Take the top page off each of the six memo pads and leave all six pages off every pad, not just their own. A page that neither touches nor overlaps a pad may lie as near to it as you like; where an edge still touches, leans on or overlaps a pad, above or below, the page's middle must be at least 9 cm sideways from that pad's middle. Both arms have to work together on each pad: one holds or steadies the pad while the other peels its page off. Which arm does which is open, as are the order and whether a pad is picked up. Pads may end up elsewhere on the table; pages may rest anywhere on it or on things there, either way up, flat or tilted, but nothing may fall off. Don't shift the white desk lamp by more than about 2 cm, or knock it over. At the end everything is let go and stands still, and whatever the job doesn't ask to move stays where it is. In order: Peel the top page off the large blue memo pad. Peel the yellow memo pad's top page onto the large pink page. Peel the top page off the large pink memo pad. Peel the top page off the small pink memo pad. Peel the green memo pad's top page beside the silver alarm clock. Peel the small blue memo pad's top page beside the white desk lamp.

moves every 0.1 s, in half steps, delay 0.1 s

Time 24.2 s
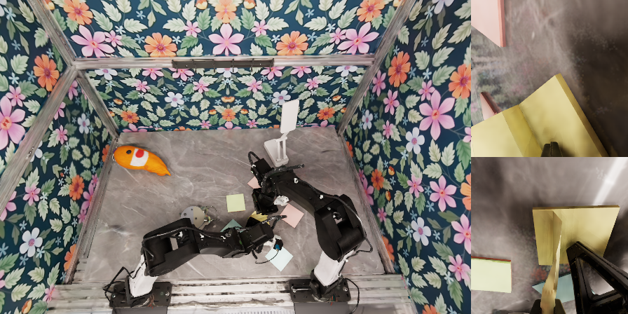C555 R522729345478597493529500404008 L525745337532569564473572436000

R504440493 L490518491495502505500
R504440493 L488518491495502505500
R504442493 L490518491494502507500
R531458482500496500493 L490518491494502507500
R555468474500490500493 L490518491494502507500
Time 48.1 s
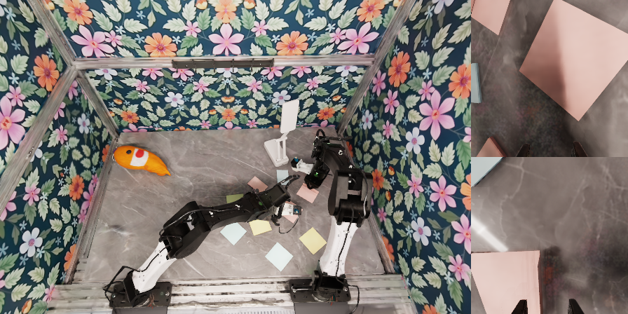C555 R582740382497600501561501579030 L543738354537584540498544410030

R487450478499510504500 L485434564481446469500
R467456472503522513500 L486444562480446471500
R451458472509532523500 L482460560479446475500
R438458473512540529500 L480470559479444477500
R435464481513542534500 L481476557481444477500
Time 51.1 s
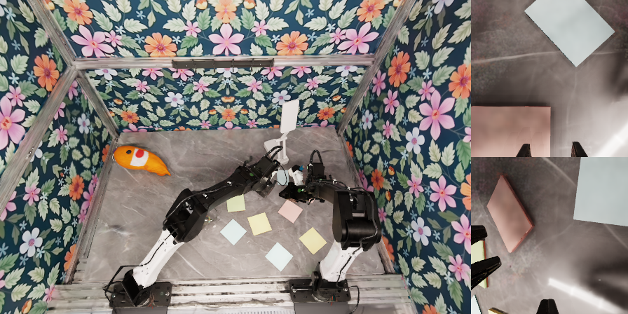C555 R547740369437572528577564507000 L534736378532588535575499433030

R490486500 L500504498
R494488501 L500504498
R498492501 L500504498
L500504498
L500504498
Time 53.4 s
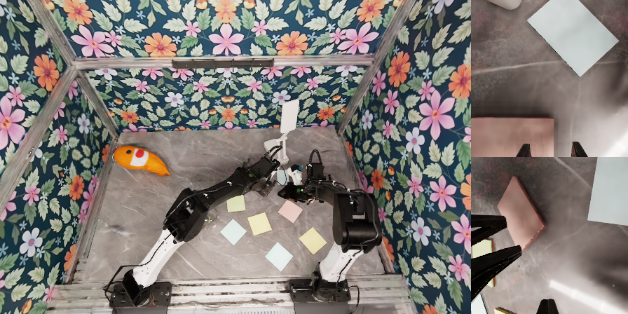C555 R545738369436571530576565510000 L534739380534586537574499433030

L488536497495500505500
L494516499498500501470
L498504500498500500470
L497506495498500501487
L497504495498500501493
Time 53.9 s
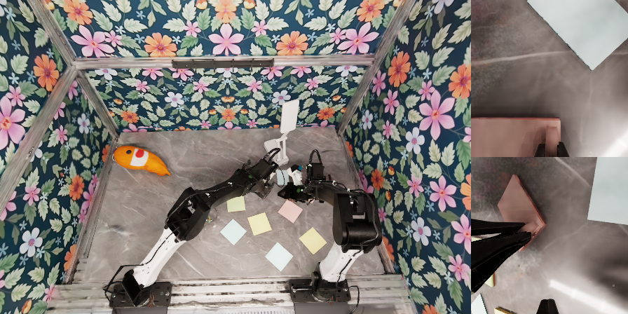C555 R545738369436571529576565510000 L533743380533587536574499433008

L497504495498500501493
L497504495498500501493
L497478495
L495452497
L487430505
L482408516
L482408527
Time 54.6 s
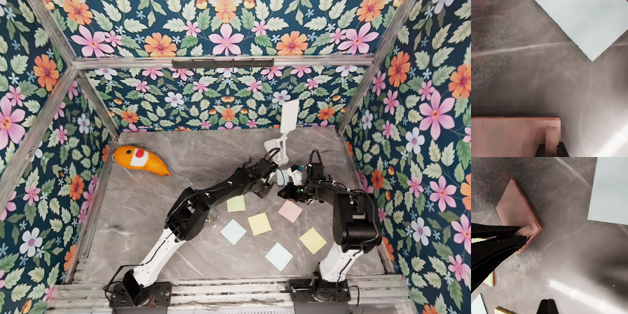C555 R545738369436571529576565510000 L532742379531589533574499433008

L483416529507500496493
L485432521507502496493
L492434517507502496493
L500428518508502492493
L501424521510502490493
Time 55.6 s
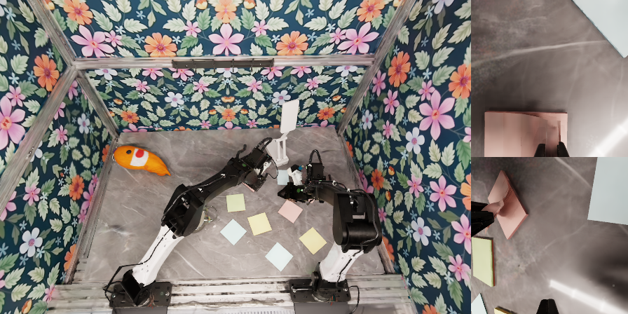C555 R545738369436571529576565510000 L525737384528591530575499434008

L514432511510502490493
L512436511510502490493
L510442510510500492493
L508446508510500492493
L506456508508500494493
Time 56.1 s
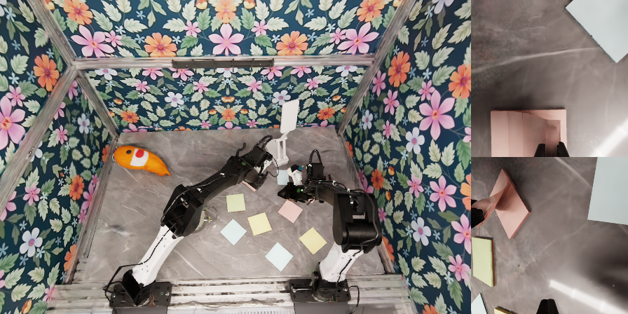C555 R545738369436571529576565510000 L526733385530590532574499433008

L505472505505500495493
L503492503
L500508500
L500512500
L500512500
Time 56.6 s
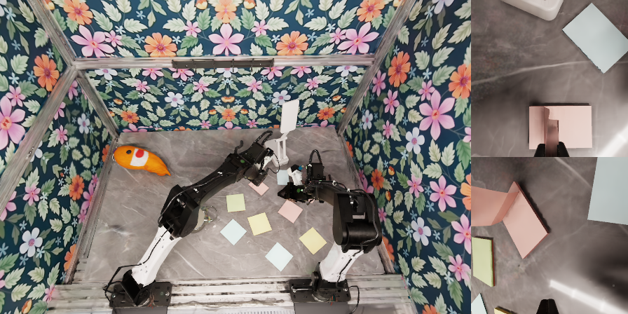C555 R545738369436571529576565510000 L527727385533588535574499433008

L500512500
L500512500
L498512500
L498512500
L498512500
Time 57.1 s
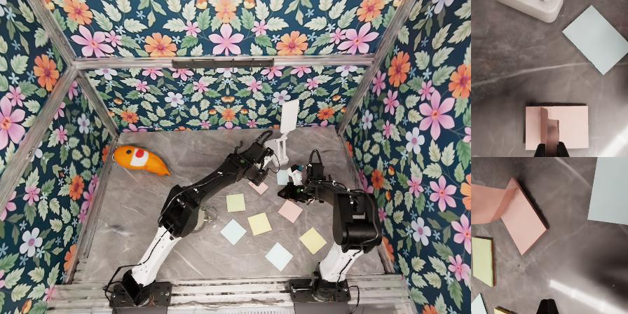C555 R545738369436571529576565510000 L527727386533587535574499433008

L497514497
L497512497
R480504506500496500500 L493512478
R460508511500490500500 L487508460
R443510518500484500500 L484500443
R436514526500484500500 L492470445505498495493
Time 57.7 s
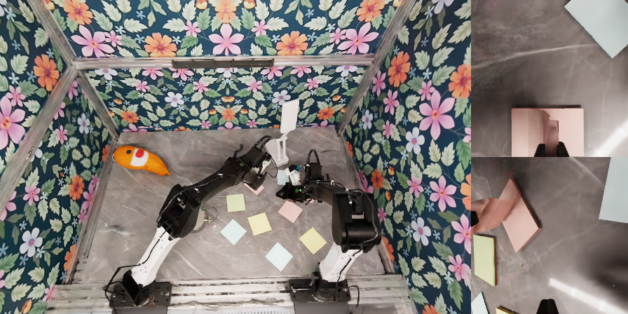C555 R542738369435571527575564513000 L523734382530590531574499433008

R440518529498484500500 L508456473510498490493
R440518527498486500500 L513462495513498489493
R441520525498486500500 L502474519510496492493
R440520521498486500500 L484486523505496495493
R449526517496490499500 L485482521505496497493
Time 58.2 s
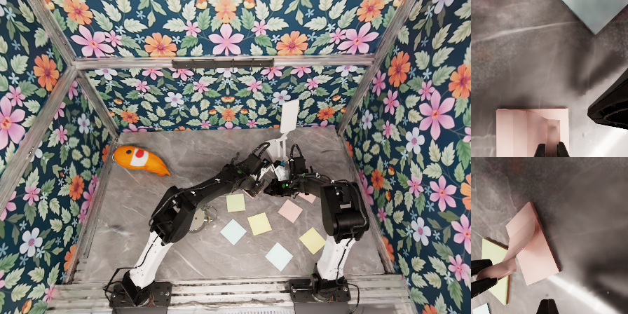C555 R528740373431570519573564524000 L523733376532589532573498432008

R455530516 L488482518
R477538509 L496482507
R494542509 L502482500
R504538509 L502482499
R506536508 L502484499
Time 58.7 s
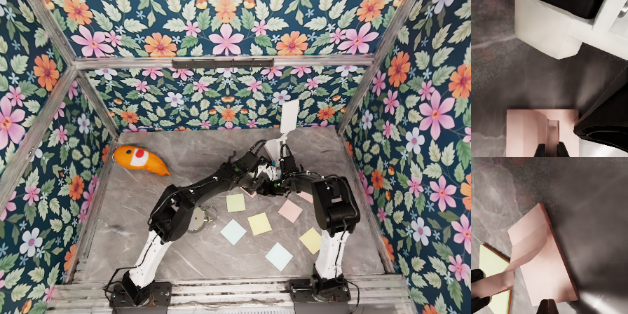C555 R523744374431571516572565526000 L521733379532589534575499433008

R505530503 L502484499
R504528501 L502486499
R505526497 L502476500
R505526497 L500468500
R505526495 L500460500
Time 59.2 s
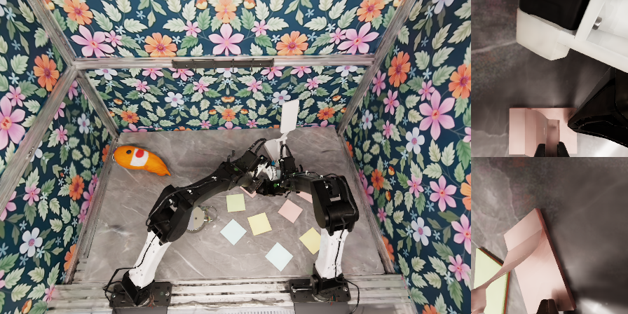C555 R523745375431570517572564527000 L521730379533588535574499433008

R505526495 L500448502
R505524495494504499500 L501438502
R506524493494504499500 L500434502
R506524493495504497500 L500442500
R506522493493502494500 L498450500
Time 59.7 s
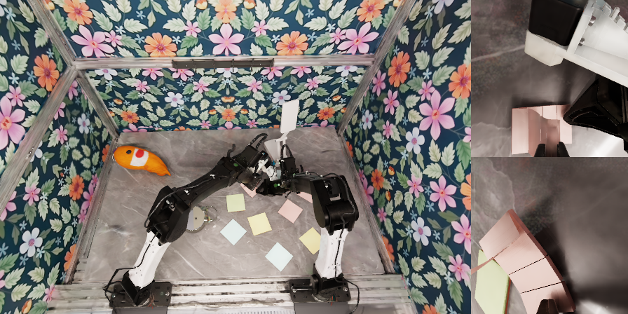C555 R523745376429568517570566527000 L521722379533588535574499433008

R506522491494502492500 L474466504495500505493
R507522489494502492500 L449482509490500510493
R506494491494502492500 L427492512487500513493
R504466493494502492500 L414498517484500515493
R510444490492502492500 L412498515483500512493
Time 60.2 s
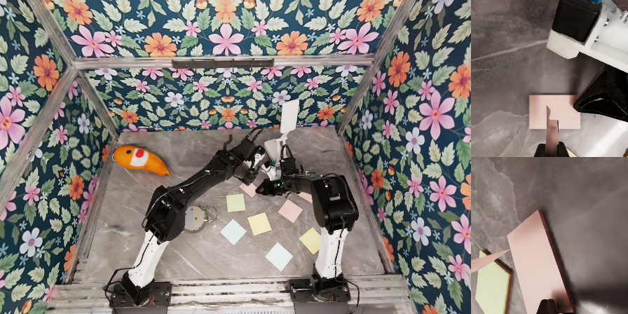C555 R522745376428568517569567527000 L514718381529590533575500434008

R518424492496502493500 L419496512483502512493
R518414494 L426506508483504512493
R509404504508500502500 L429514506483504512493
R499410504509508504500 L434538503481504512493
R491422496506516501500 L438554502478504513493
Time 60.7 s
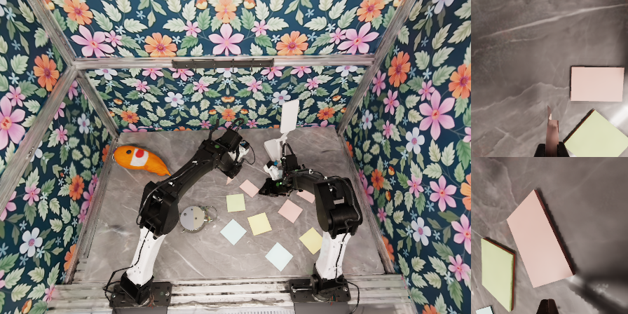C555 R526741372433573513574564520000 L499718386522594527576501435008

R483432486503524503500 L444572512481504510493
R478442479501528502500 L450590519484504509493
R472446479501530504500 L452606528484504507493
R472444487503532505500 L452620532485502505493
R475442494505534505500 L453620534487502505493
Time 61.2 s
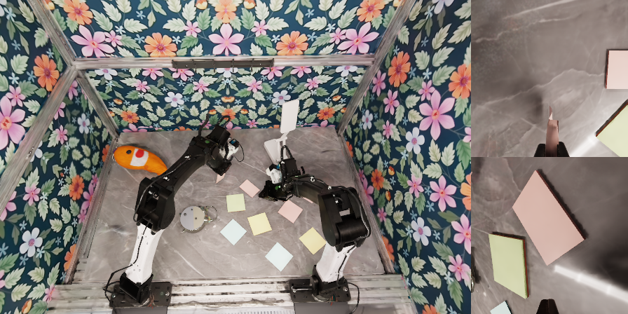C555 R525737366438577518578562505000 L488723391519595524575502434008

R475442494507536506500 L455614535489502504493
R475444494506536508500 L462604530489504502493
R473446492508536508500 L468600521489504502493
R475446494508536510500 L479578510487504501523
R473448494508536510500 L489556502487502501523
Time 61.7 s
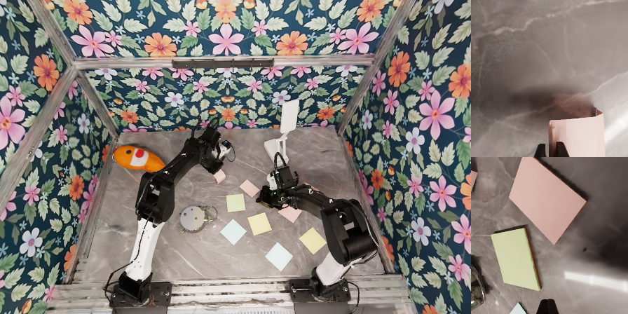C555 R522736360445579526579560486000 L480735399517596523575502434010

R475448494510536510500 L497520495487502501518
R475450494509536512500 L499488494490502500500
R475452492509538512500 L514484468489512502500
R475452494511538515500 L527496438485522503500
R475456494511538515500 L536502414485532505500
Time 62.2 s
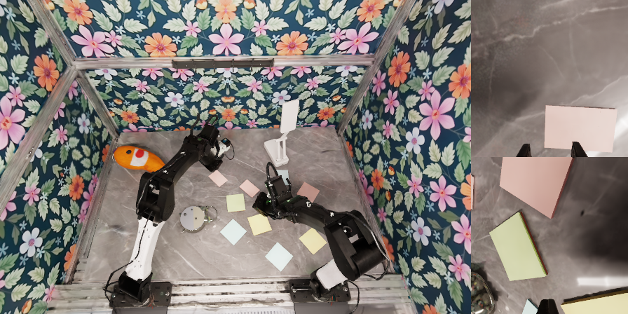C555 R519736353451580534575559469000 L479733400518596523573503432030

R474458496512538517500 L547492402487536503500
R476462498512540517500 L553486403491540502500
R476462498512540517500 L554486410494540501500
R475464500514540520500 L548496415494538501500
R477466503513540522500 L546504416494536501500
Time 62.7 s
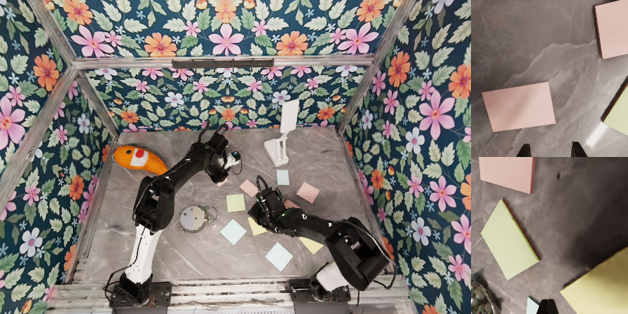C555 R516738347458580543567559454000 L488731382519597515556502417030

R477470503515540522500 L546510414494538499500
R476472505515540524500 L548510415494538499500
R478466513516530520500 L536508443495526497500
R480468514514528520500 L534510450495524497500
R482474514512526519500 L529514453495522497500
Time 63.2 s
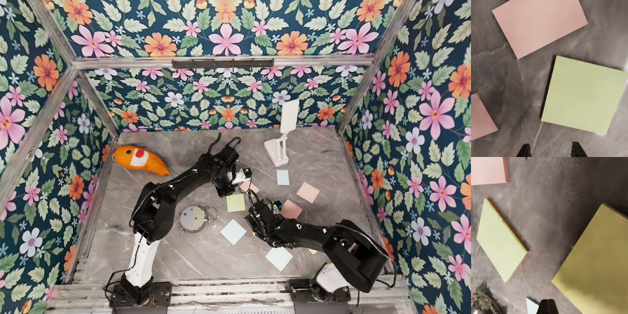C555 R515741343464578552554563444000 L497731367521597509536501407030

R483482504510524517500 L526518449494522499500
R485480505509518514500 L517514461494516499500
R485472511511512513500 L523512464495516497500
R486466517511508513500 L519512470495514497500
R487468513510504510500 L515514469495512497500
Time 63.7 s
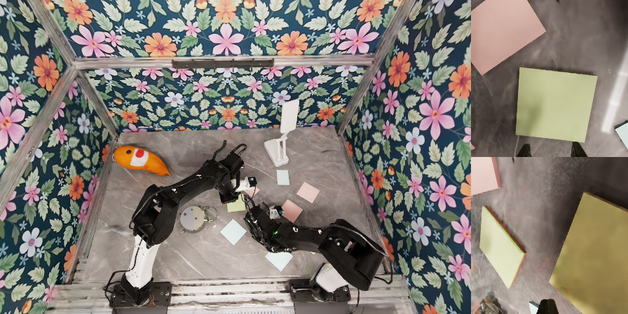C555 R514742343467575557545565439000 L500733361522597507526501404030

R485472511508502510500 L515514469494510499500
R488472509508502508500 L515512471494510499500
R488474509508502508500 L515510473494510499500
R488476507506500508500 L512510474494510499500
R490478506505500505500 L511512472494510499500
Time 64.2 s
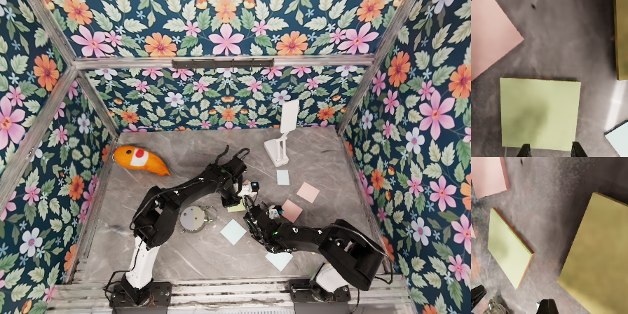C555 R513740343466573559543568440000 L502735358522597506520501402030

R493484504 L507510477494506499500
R495490503 L506506481494504499500
R498496501 L506504485494502499500
R498496501 L503504486494502499500
R498496501 L503504486492502498500
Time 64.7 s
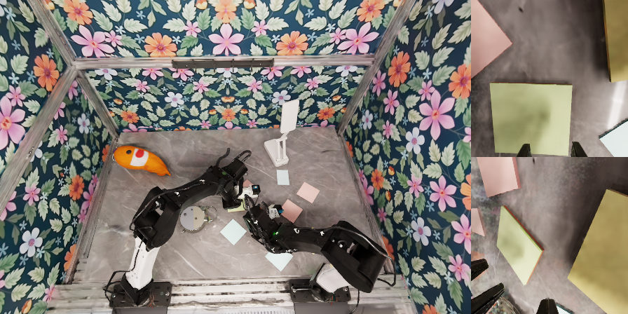C555 R513739344465572560541569441000 L503736356523597506518502402030

R498496501 L503504486492502498500
L501506486492502500500
L500506490
L499504494
L499504496
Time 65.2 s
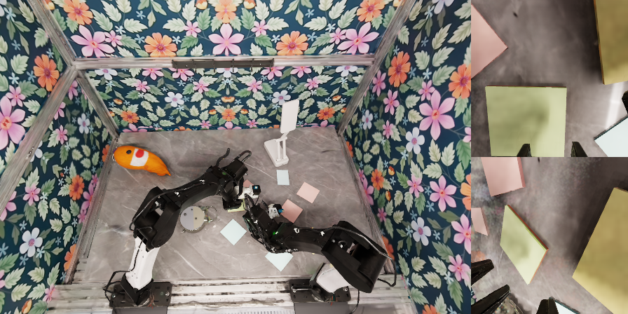C555 R512738344465571561541570441000 L504736355524597504517499401030

L499504498
hold
L501504502
L501504502
L501502502
L501502502
L501504502
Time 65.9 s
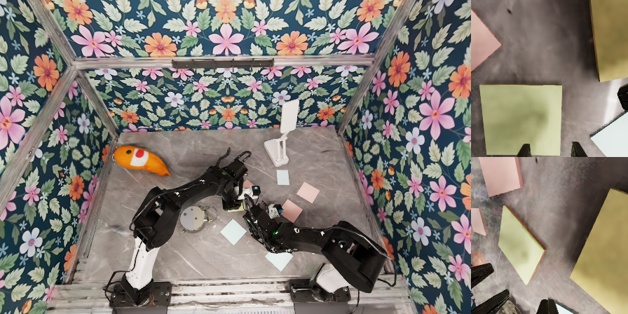C555 R512738344465572560541569441000 L504736354524597503517499401030

L501504502
L500506502
L500506500
L498508500
L498508500
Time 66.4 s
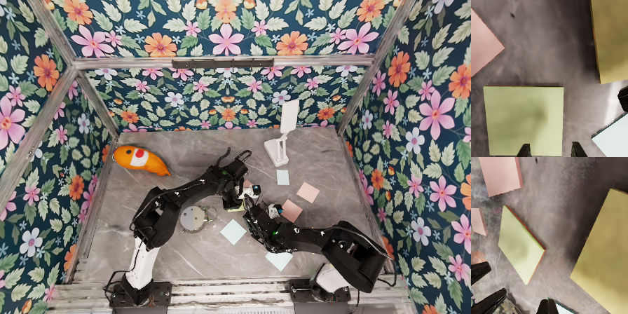C555 R512738344465572560541569441000 L504735355524597503517499401030

L498504500
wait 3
L499526494
L501550488502502500500
L499558487
L498556491
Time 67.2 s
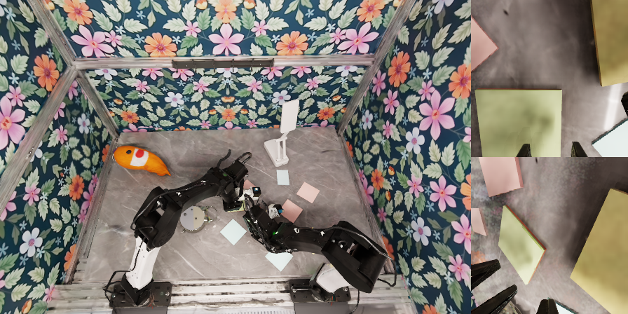C555 R512738344465572560541569441000 L504740353524597502516498401030

L500534502
L501516506
L499508504
L496508501
L494508499
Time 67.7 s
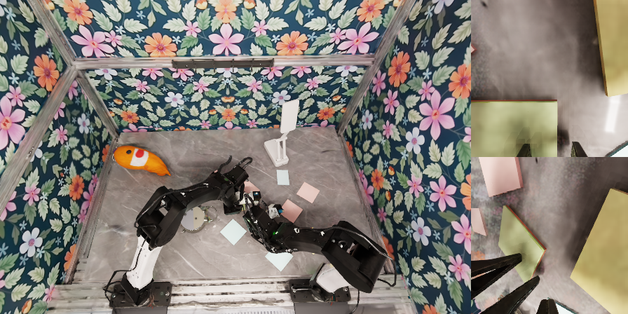C555 R512738344465572560541569441000 L504744353524597502515499401030

L494506499
L494506499
L494506499
L494506499500498502470
L494506499500498502470
L493506494496500501487
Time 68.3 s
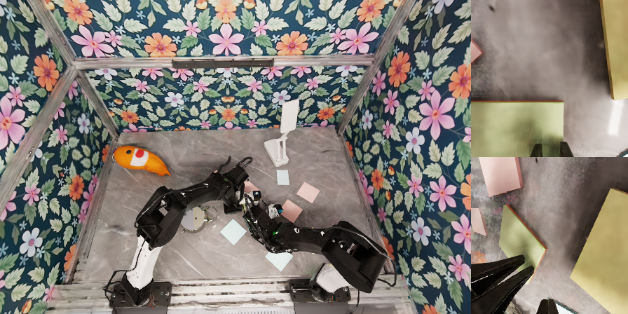C555 R512738344465572560541569441000 L505744354525597504515500401008

L491506494497500503493
L493506494497500503493
L494506492497500503493
L493480496
L492454498
L492454498
R491502510 L496436509
R485502519 L505424524
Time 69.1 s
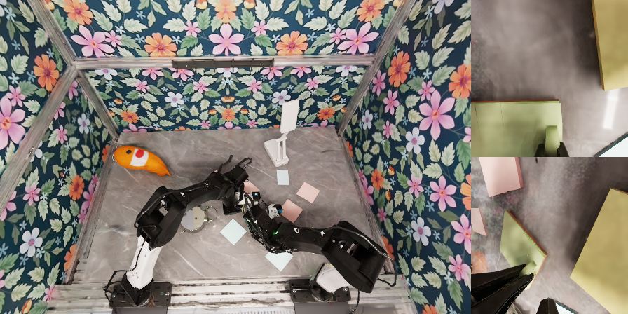C555 R512738344465572560541570441000 L503743351521598500516496401008

R482506523 L511416533508500494493
R491514514 L509430531508500494493
R495520511 L503444530506500493493
R497518512 L503450531505502495493
R494516515 L506452536506502493493
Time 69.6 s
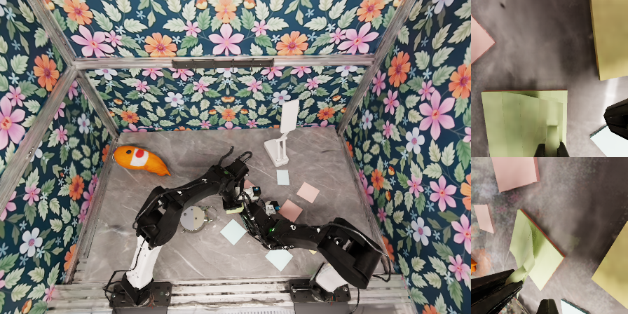C555 R509737347464571561541570442000 L503736354521598500516497401008

R497514514 L508456537506502493493
R497514514 L507466532503502495493
R499516512 L506474528
R499516514 L506474526
R499516512 L507472524503502495493
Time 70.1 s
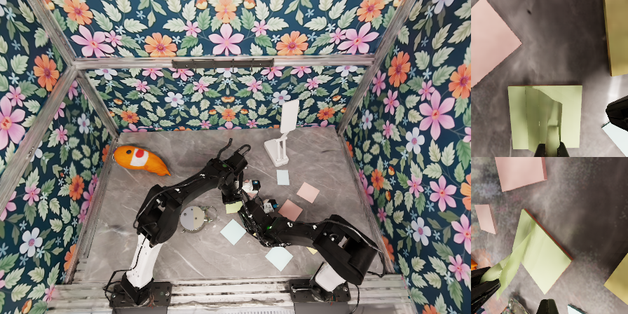C555 R507737349464571561542570443000 L503733359521598501516498401008

R500516508 L508472520504502493493
R503516507 L510474517504502493493
R503516505 L511478515504502493493
R505516503 L513476515504502493493
R505516503 L512476517504502493493
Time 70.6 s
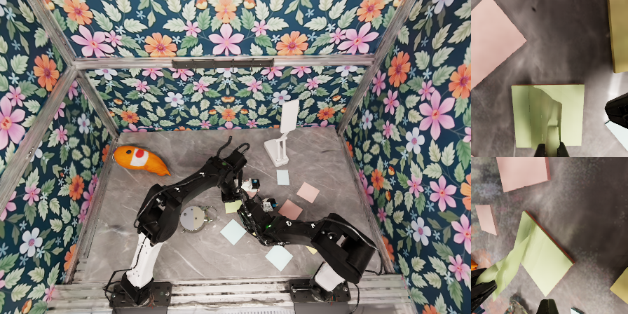C555 R507737349464571561542570442000 L502732359521598501516498401008

R505512503 L513478515504502493493
R503508503 L511480513504500493493
L507488506
L505494503
L505494503
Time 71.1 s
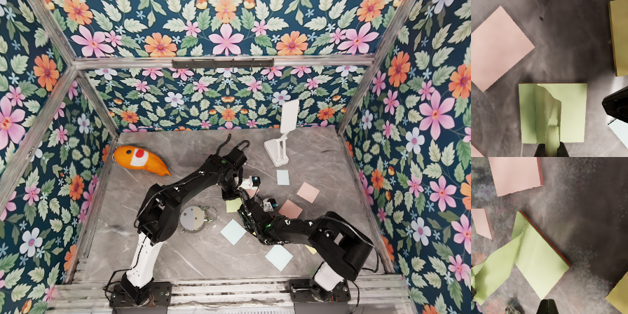C555 R507739350465572560542570442000 L503730361523597502515498401008

L503494503
hold
hold
hold
R492508517 L499508504
R484514535 L498518508
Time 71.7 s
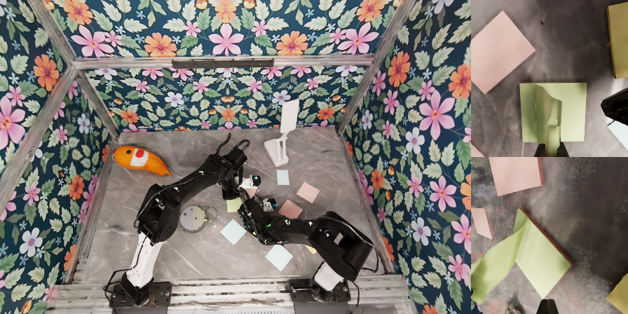C555 R507739350465572560542570442000 L503729361524597502515498401008

R474516549 L497516524
R469512556 L494516534
R468510548 L495514530
R473514539 L497510514
R486522517 L497508497
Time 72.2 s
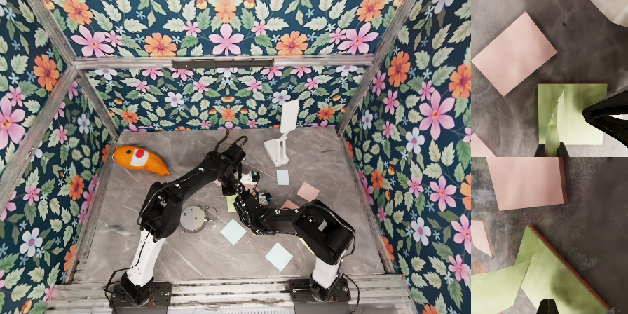C555 R503744359466572560542569441000 L503730367525597504516500401008

R493526503 L500508492
R499522496 L500508492
R505528489 L500508492
R509528486 L501506494
R512528482495498495500 L501506494
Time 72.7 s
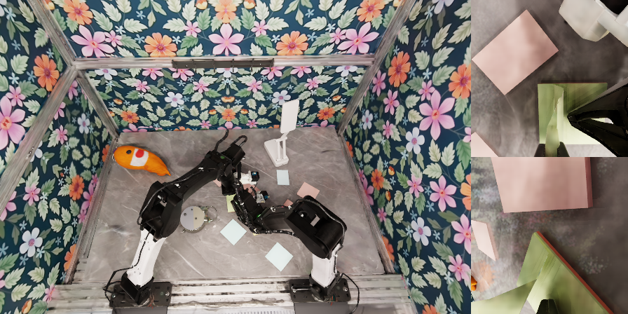C555 R500745362463569562540572443000 L503731367525597504516500401008

R513528480493498494500 L499490496
R515528481493498494500 L499472498
R515528481493500494500 L500458500
R515528481491500494500 L500452500
R515526481492500492500 L497450497
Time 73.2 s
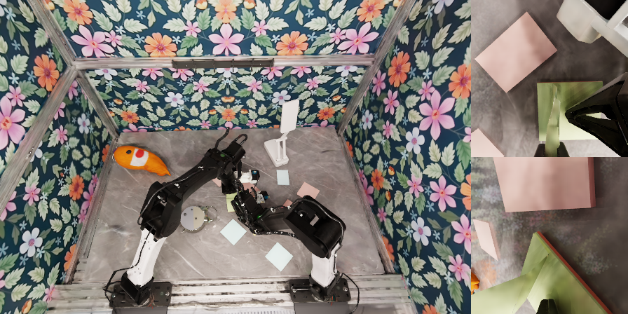C555 R500745363462568563539573444000 L503728367524597503516499401008

R515526481492500492500 L497448495
R514526483492500492500 L497456495
R514526483492500492500 L496462493
R514524485492500492500 L465478490497490503493
R511522486492500492500 L436492485497480503493
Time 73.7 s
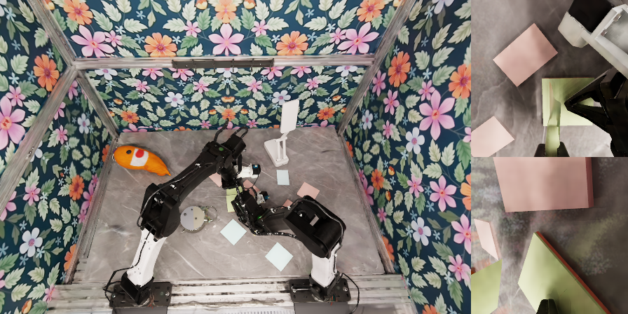C555 R500745362462567563538574445000 L503718367525597504516500401008

R511494488492500492500 L412498482497472503493
R510464490492500492500 L403476492504464499493
R514444485492500492500 L412464508514462493493
R512424484 L420472510518462494493
R502414492 L426502508515462495493
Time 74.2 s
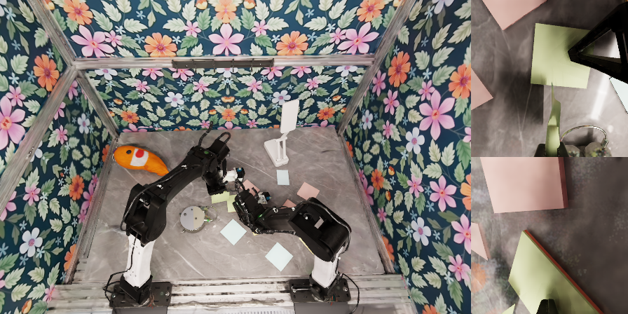C555 R504745359467574558544567439000 L487722363521598500531494405008

R490402508510500510500 L430524509515462497493
R495388521519494508514 L446536531515470497493
R503376530526486504510 L458538556515480497493
R515366534531480499517 L468540577517488498493
R524366536532476493509 L468554577513492499493
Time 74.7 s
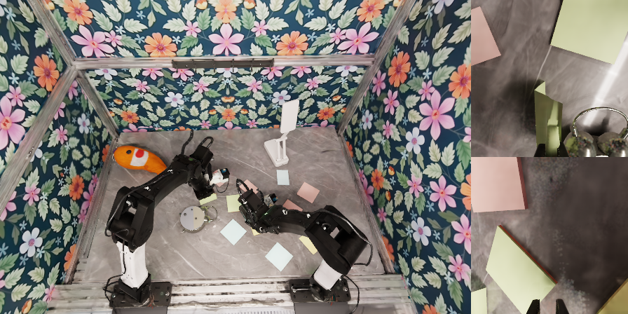C555 R512741352474582551553556436013 L475729364522597506546495411008

R533378534531474489516 L469562571508496502493
R538386531530472486511 L471554571510500500493
R540396532530470486506 L478538567513500499493
R542402532530468486500 L480530559513502499493
R544412533530468486500 L488510544511502498523
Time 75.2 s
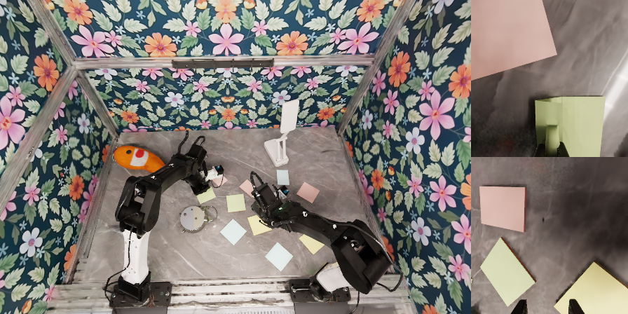C555 R525732351481585549571546446030 L469742375521598507549496413008

R549422530530466484500 L492494533509502498523
R551432528530466484500 L497462522506500499518
R553438527528464484500 L498436516506500499500
R525438533528472492500 L498444508
R519440535530474495500 L493448494
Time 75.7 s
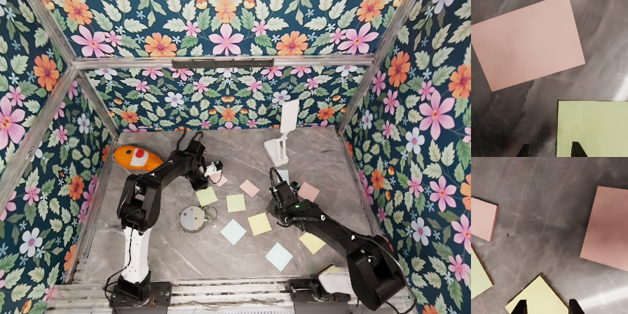C555 R541730349488588545585533459030 L469740380522597510548498412030

R516442539532474495500 L489448485
R522444540532478495500 L489440487
R510438545533484499500 L491440496507498497500
R501438548534484502500 L492440498509498498500
R499438549534486504500 L492444500509498498500
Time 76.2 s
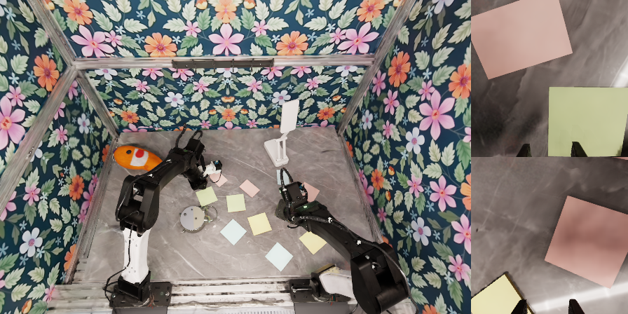C555 R548732347491590542593523470030 L468737378521598507548496412030

R503440550534488504500 L494446501509498498500
R500440551534488506500 L493444503511498498500
R498440553534488506500 L493444503511498496500
R498440553534490506500 L493444504511498496500
R498438553536490504500 L493446503511498496500
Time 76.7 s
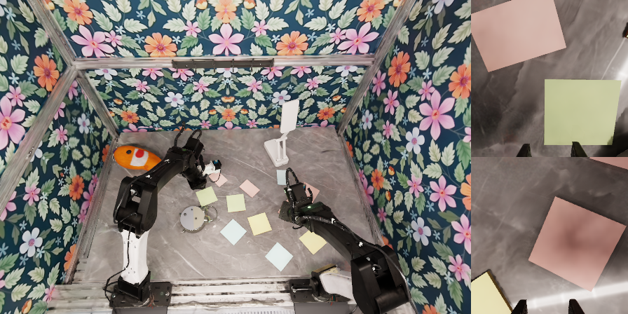C555 R552733346492591540595519477030 L467734377521598507548496412030

R496438554536492506500 L493450503509498498500
R491436555535494508500 L495454503509500498500
R485434556535496510500 L495458505509500498500
R483434556535498510500 L496460507509500498500
R483434558537498511500 L496460507511498496500
